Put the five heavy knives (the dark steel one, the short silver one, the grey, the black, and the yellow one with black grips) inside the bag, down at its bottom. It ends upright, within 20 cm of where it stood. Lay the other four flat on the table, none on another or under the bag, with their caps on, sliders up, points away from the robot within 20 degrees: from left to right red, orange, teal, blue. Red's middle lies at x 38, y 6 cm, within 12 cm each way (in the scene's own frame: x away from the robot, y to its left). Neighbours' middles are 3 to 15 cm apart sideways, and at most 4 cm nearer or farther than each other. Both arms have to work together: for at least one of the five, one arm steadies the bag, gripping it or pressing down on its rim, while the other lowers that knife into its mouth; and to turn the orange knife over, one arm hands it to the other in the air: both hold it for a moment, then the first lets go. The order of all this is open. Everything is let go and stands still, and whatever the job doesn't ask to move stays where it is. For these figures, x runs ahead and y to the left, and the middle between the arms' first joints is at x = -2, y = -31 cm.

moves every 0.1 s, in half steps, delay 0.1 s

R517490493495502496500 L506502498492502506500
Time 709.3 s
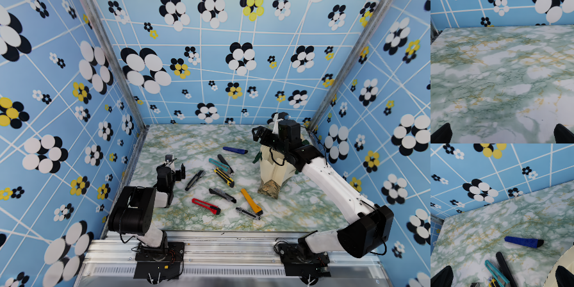C550 R551647382470546583588547506092 L444703375497536593600504502093

R537478487490504492500 L513506498484506508500
R571460473480506489500 L527506496468512517500
R603444463474508484500 L539498500459518525500
R629458448462508480479 L548500492445524530491
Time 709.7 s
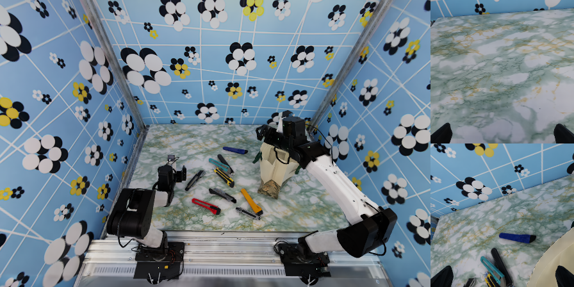C550 R558643381474552582589545500092 L446705374499546589600508497093

R640488432450508476479 L547518477432526535491
R641540423437506475468 L545534460420528535483
R638576418428504476478 L546538447414530534487
R623606421427500482483 L542542437408532531481
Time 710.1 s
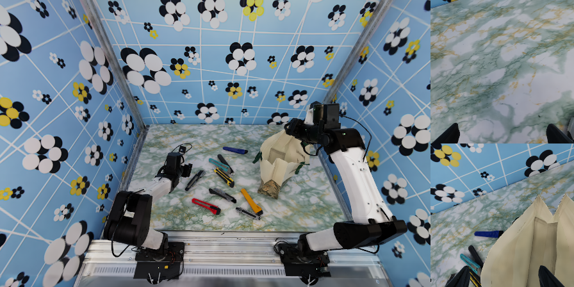C550 R583635375488566574592536483056 L456701376503567574596518479076

R607614427432496488493 L540546427404532529487
R578608437444492492500 L540542420405532524489
R558596451453490495500 L540534413405530521495
R536580464464490498500 L536524415414526515500
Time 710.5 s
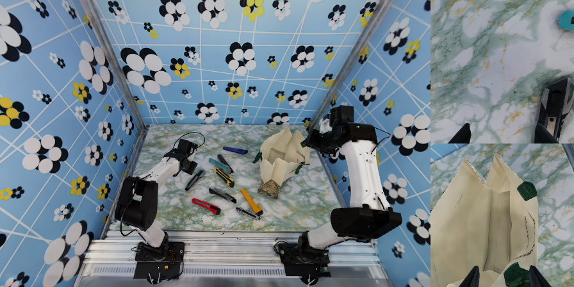C550 R602651366496587550593522469044 L464704373502591542589518458058

R525564473473492499500 L531516418422522510500
R512540482484492501500 L520510423435516508500
R504520488491494501500 L513506433447512504500
R499510491494494502500 L507504447463508503500
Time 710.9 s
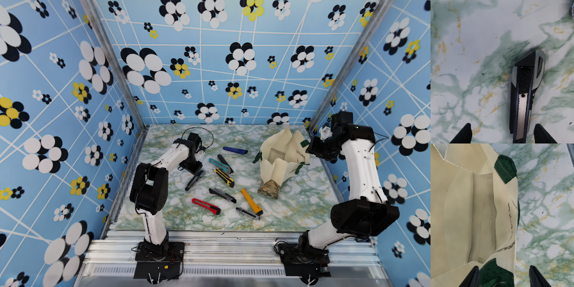C550 R607659363496592539593517469044 L469706367500599512583506445056

R497508492494496502500 L505500461475506502500
R497508492494496502500 L502500472484504501500
R497508492494498502500 L504498481488504501500
R498508494 L505500487490502500500
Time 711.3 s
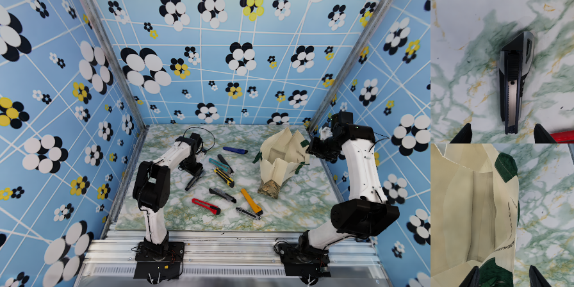C550 R607660363496592539594517470044 L470706363499600503582502443056

R499506496 L504498488490502500500
L503500491493502500500
L502500492
L501500494
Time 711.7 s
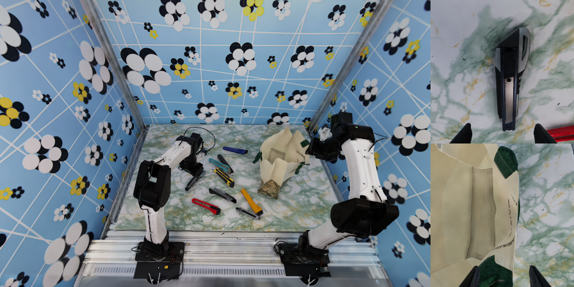C550 R607660362495593537594517470044 L470706362499600500582500442056

hold
hold
hold
hold
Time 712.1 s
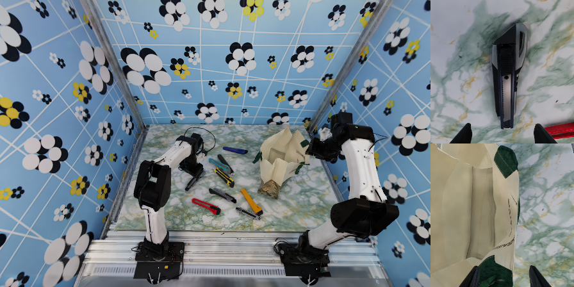C550 R607661362495593537594517470044 L470706361499600498582500442056

R506514508 L501520502
R511530517 L502540503
R514546524501504502500 L504564502
R515550533504504499500 L502582499
R508544533507504500500 L503578501
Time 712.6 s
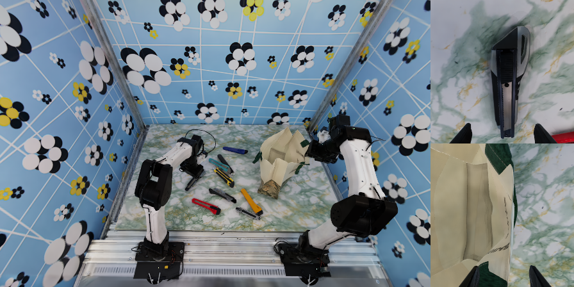C550 R608667362494594533593517469044 L470711361499600498581500442056

R506532534511502498500 L502568506
R505518528511502498500 L504546509506498498500
R502508525511502498500 L503534508506498498500
R502500521509502499500 L501522504
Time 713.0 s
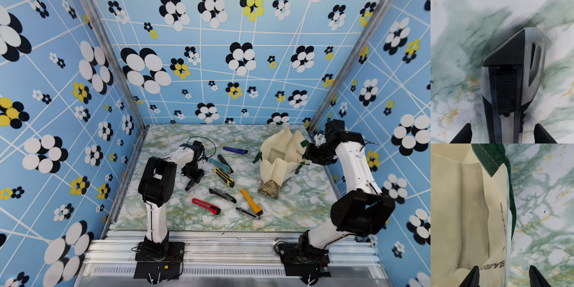C550 R609673365494594534593517468044 L471720361499600497581499442056

R501496516507502500500 L500516500
R499494513506502498460 L498512497
R500494510504502499460 L498512494
R500496510504502499478 L497512492
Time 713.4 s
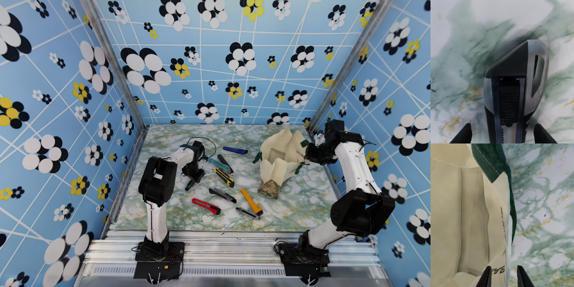C550 R609674366495593535593517469018 L471721363500600500581500442056

R500496510504502499487 L497512492
R498494508504502499487 L497510492
R500496507504502499487 L497508492
R501496504 L497508492
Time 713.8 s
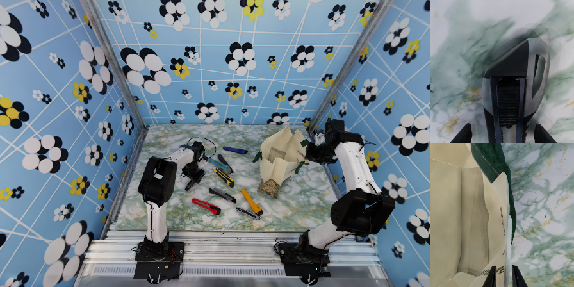C550 R609674366495593536593517468014 L471722362500600500581500442056

L496508491
L496508491
L496508491
L496508491
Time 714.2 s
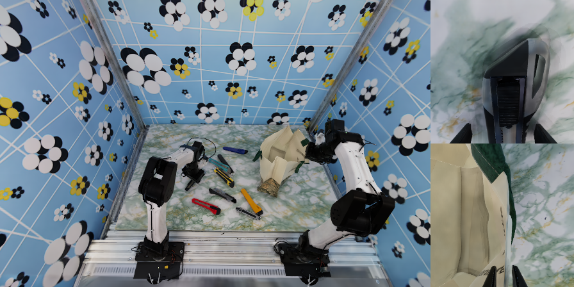C550 R609673367495593537593518468014 L471722362500600500581500442056

L496508491
L496508491
L496508491
L496508491498498501461
L496508491498498501461
L496508491498498501480
L496508491497498502487
